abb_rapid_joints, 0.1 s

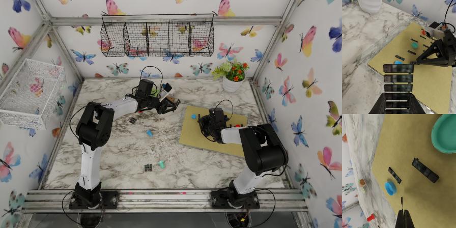R joints 14 96 36 16 -7 82, 376 -191 42, 67 29 -68, -62 -28 -73, 1. L joints -26 125 88 -5 47 15, 428 -39 117, 14 -87 -47, -92 -29 27, 31. Camera -142 -29 878, 57 0 -82, 0 -100 0
T_ROB_R: MoveAbsJ [13.6,96.3,36.4,16.1,-7.3,81.7], vmax, fine, tool0;
T_ROB_R: g_MoveTo 0.9;
T_ROB_L: MoveAbsJ [-25.9,125.1,87.6,-4.6,46.9,14.8], vmax, fine, tool0;
T_ROB_L: g_MoveTo 31.1;

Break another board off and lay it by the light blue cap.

T_ROB_R: MoveAbsJ [12.7,96.7,35.9,16.4,-7.4,81.9], vmax, fine, tool0;
T_ROB_R: g_MoveTo 0.0;
T_ROB_L: g_MoveTo 20.2;
